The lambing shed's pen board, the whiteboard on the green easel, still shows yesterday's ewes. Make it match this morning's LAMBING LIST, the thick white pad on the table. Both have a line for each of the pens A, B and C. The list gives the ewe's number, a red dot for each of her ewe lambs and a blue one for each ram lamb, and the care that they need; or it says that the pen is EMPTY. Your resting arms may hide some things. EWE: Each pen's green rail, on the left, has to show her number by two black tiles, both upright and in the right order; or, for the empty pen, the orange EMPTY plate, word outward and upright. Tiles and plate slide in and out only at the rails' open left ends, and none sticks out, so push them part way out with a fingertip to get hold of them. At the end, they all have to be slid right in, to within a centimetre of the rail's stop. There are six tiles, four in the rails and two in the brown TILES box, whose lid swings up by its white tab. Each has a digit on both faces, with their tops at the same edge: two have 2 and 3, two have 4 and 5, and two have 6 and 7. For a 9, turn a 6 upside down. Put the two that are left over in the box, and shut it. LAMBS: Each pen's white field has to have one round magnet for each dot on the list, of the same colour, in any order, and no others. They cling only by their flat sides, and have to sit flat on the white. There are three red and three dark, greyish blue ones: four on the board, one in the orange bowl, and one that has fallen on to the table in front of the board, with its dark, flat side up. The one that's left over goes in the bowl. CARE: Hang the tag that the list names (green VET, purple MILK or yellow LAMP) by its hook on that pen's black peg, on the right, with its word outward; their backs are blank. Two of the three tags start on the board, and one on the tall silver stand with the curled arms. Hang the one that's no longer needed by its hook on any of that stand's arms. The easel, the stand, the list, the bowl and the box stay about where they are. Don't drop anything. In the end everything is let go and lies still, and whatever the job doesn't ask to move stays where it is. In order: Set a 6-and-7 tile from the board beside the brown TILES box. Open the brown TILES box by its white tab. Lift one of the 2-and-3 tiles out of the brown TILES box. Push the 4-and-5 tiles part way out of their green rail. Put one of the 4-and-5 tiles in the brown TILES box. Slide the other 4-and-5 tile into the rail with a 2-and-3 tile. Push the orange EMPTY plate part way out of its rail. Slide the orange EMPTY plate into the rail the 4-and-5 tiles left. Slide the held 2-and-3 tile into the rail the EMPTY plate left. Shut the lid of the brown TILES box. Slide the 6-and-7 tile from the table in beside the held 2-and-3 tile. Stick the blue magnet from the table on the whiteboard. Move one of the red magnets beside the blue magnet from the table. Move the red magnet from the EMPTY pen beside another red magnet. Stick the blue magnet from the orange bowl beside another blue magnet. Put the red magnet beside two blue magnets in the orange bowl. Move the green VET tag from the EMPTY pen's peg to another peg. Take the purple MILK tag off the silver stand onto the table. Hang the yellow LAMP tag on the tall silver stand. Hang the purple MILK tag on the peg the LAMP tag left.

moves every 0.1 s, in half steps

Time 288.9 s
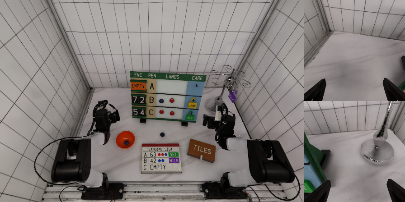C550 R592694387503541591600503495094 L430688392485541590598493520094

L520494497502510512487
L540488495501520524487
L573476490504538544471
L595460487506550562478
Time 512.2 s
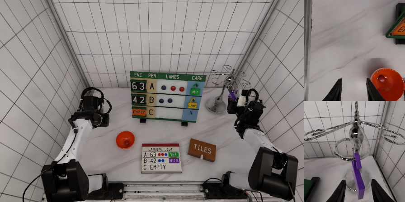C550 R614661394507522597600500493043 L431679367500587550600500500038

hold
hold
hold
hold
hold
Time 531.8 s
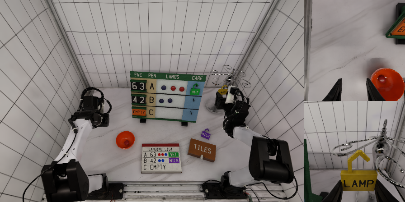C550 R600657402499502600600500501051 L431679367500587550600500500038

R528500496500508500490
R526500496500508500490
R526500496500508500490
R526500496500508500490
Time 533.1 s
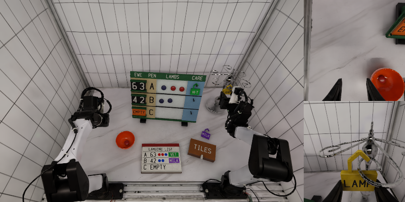C550 R606657402504500600600500496051 L431679367500587550600500500038

R499524494
R501526494494500503490
R499526494494500503490
R499524496494500503490
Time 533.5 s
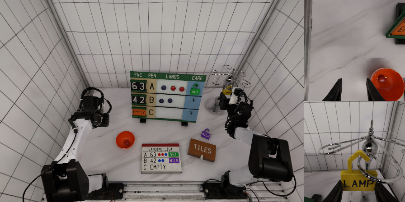C550 R606658402504500600600500496051 L431679367500587550600500500038

R500516498
R500506500
hold
hold
hold
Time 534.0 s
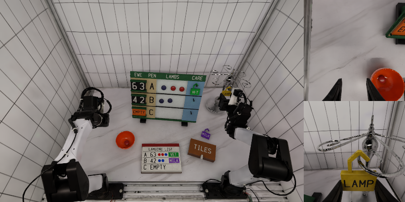C550 R606660401504502600600500496051 L431679367500587550600500500038

R500500500500500500522
R500500500500500500522
R500500500500500500516
hold
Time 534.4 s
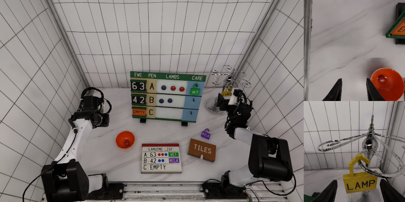C550 R606660401504502600600500496071 L431679367500587550600500500038

hold
hold
R498500474
R499502450
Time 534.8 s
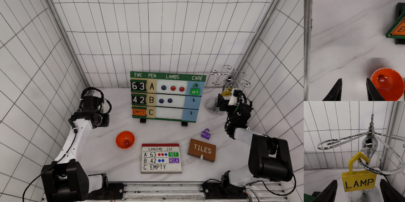C550 R606661400504503600600500496071 L431679367500587550600500500038

R492510424489500506500
R484508413482500513500
R472530429461498524500
R467566448442500532500
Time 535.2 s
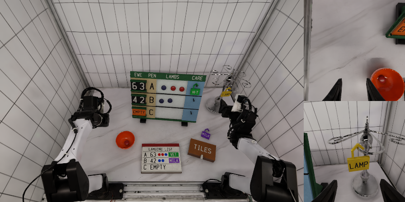C550 R605659389505506600600503494071 L431679367500587550600500500038

R461602463420502537500
R457612466409506541500
R458602457406512537500
R460598447404516535500
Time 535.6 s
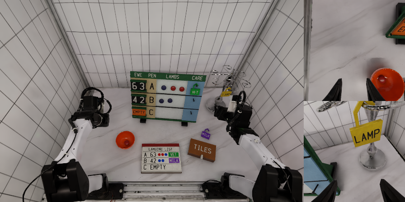C550 R598671385501545589597520489071 L431679367500587550600500500038

R461604439401520530500
R462610431396520524500
R461606425396522518500
R463594420397522514500
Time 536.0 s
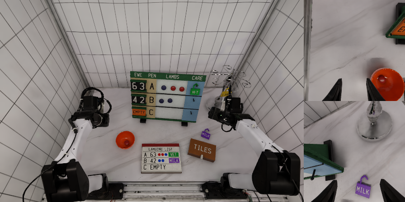C550 R591685380499581559593523471071 L431679367500587550600500500038

R462590416398520508500
R464586412398518504500
R468588416409514498500
R475590419419510497500
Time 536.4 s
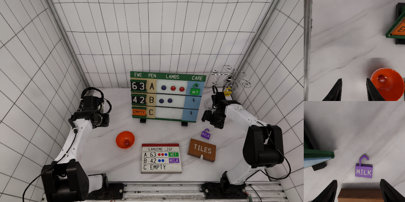C550 R585698374498597523590512458071 L431679367500587550600500500038

R487572433445508495500
R495554452467504496500
R498522470483502496500
R499510476490500497500
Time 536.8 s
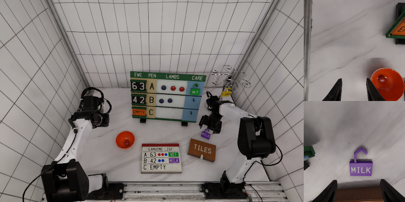C550 R584708368499600503589503454071 L431679367500587550600500500038

R499506478490500497500
R499506476490498497500
R499506476490498497500
R498504474490498497500
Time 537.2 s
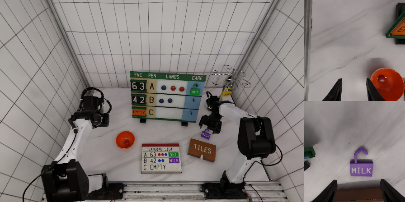C550 R584708369499600504588503453071 L431679367500587550600500500038

R499504478490498497500
R500502482492498497500
R502502486494500497500
R501500492
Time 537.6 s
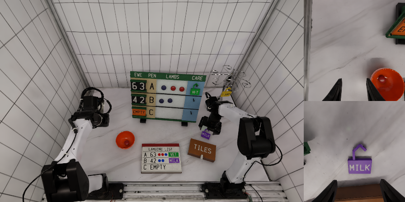C550 R583708367500600501589500454071 L431679367500587550600500500038

R501500496
hold
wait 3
R502518500500498500500
R503536495
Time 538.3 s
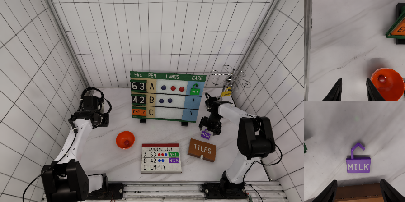C550 R584710365501600499589499454071 L431679367500587550600500500038

R501550496500496500500
R503552504
R500542514506496501500
R500534518508496501500
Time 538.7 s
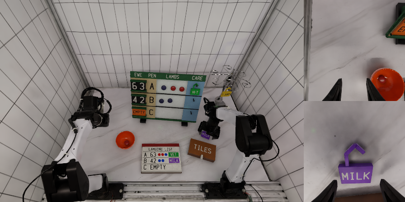C550 R584718363501600496589497454071 L431679367500587550600500500038

R500520518508496501500
R500508516508496501500
R502502514506496501500
R501500510506496501500
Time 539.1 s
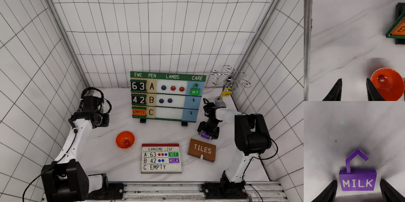C550 R584719364501600498589498454071 L431679367500587550600500500038

R501500508
R501500506
R501498506
R501498504
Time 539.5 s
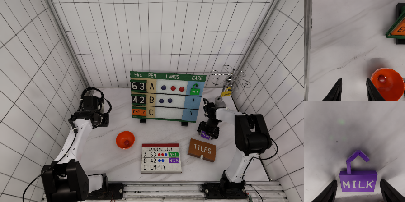C550 R584720364501600498589498455071 L431679367500587550600500500038

hold
R498498502500500502471
R498498502500500502471
R498498502500500502484
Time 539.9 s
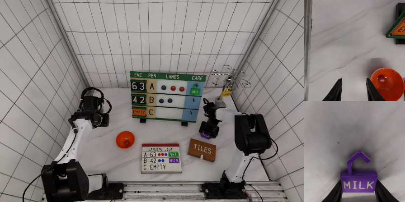C550 R584720365501600499590499456051 L431679367500587550600500500038

R498498502500500502492
R498498502500500502492
R498498502500500502492
R498474502
R500450502
R489414508516498498490
R476382517532494496490
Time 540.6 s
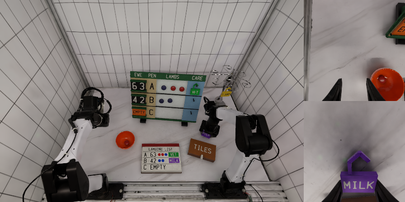C550 R584717365501600498590499456051 L431679367500587550600500500038

R457376526553488491490
R442388534569484486490
R438414537576484483490
R441428542580486483490
